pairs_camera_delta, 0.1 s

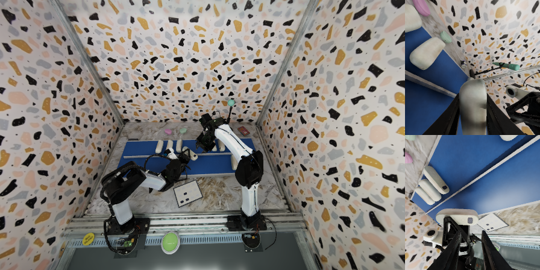R -14 88 836, -39 59 71, 79 61 -7, 34. L -98 108 883, 29 -61 74, 44 -60 -67, 36. Camera 873, 3 -66 -75

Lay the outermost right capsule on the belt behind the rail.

R: position x=+71 y=+9 z=+16 rotation rx=+7.2 ry=-0.1 rz=-13.2 | L: position x=-31 y=+5 z=+19 rotation rx=-8.9 ry=-3.2 rz=+13.3 grip=-16
